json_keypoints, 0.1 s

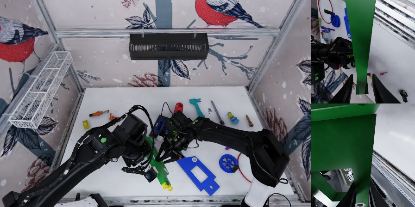R 173 54 159, -48 73 -48, -8 -58 -81, 24. L 169 106 236, 25 -41 -88, -46 75 -48, 41. Camera -126 71 876, 65 0 -76, -1 -100 0
{"right": {"points": [229.7, -33.8, 216.7, 174.4, 67.1, 176.3, 170.9, 41.4, 140.8]}, "left": {"points": [139.6, 155.8, 341.6, 155.2, 128.9, 221.7, 183.0, 83.3, 251.1]}}

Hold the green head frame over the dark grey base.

{"right": {"points": [229.8, -33.8, 216.7, 173.5, 60.2, 166.7, 171.9, 48.5, 150.5]}, "left": {"points": [142.3, 152.5, 337.0, 157.9, 124.1, 217.4, 185.7, 78.2, 247.8]}}
